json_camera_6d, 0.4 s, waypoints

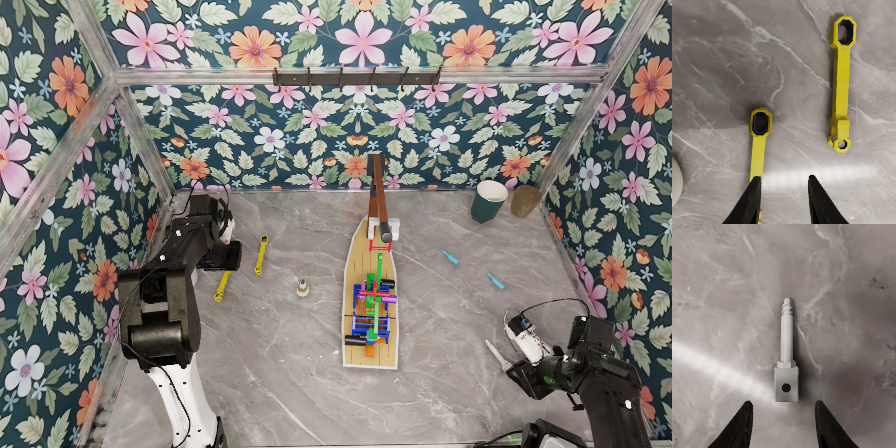R 394 311 837, -20 28 94, 89 -35 29, 45. L -268 101 994, 9 35 93, 100 -2 -9, 35. Camera 900, 0 -63 -78
{"right": {"position": [0.394, 0.311, 0.837], "rotation": [-0.410, -0.895, 0.175, 0.890, -0.350, 0.292], "gripper": 0.045}, "left": {"position": [-0.268, 0.101, 0.994], "rotation": [0.011, -0.935, 0.355, 0.996, -0.021, -0.088], "gripper": 0.035}}

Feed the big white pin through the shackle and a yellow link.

{"right": {"position": [0.397, 0.313, 0.837], "rotation": [-0.411, -0.891, 0.191, 0.893, -0.351, 0.281], "gripper": 0.046}, "left": {"position": [-0.285, 0.116, 0.994], "rotation": [0.102, -0.870, 0.482, 0.994, 0.071, -0.081], "gripper": 0.036}}
